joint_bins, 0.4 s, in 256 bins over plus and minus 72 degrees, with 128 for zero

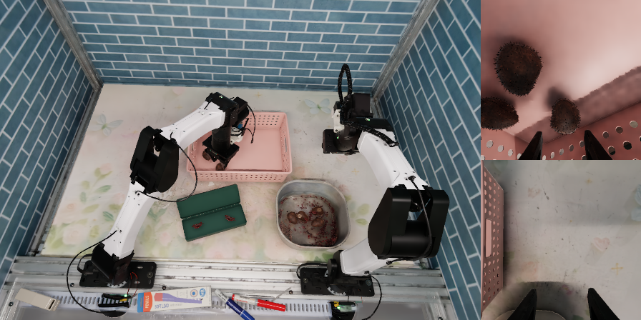R joints -1 88 70 -44 -1 -2, 374 -305 148, 45 2 -89, 3 -100 0, 48. L joints -36 140 125 -83 1 0, 359 43 47, -12 5 -99, -58 -81 3, 40. Camera -143 -18 877, 53 -1 -85, 3 -100 2

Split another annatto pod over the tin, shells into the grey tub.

128 128 128 128 128 128 133 128 127 125 130 128 128 109
